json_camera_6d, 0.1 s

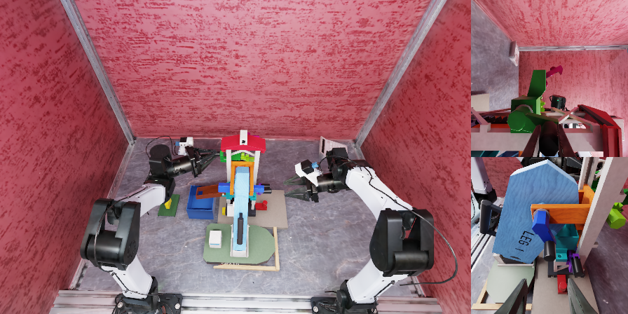R 175 104 796, -94 19 28, 4 -76 64, 41. L -78 -9 838, 89 -33 30, 1 -66 -75, 18. Camera 898, 1 -65 -76
{"right": {"position": [0.175, 0.104, 0.796], "rotation": [-0.333, -0.618, -0.713, 0.036, -0.763, 0.645], "gripper": 0.041}, "left": {"position": [-0.078, -0.009, 0.838], "rotation": [-0.449, -0.679, 0.581, 0.014, -0.656, -0.755], "gripper": 0.018}}

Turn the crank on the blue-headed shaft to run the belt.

{"right": {"position": [0.175, 0.104, 0.796], "rotation": [-0.333, -0.617, -0.713, 0.036, -0.763, 0.645], "gripper": 0.042}, "left": {"position": [-0.079, -0.002, 0.834], "rotation": [-0.458, -0.680, 0.572, 0.012, -0.648, -0.761], "gripper": 0.000}}
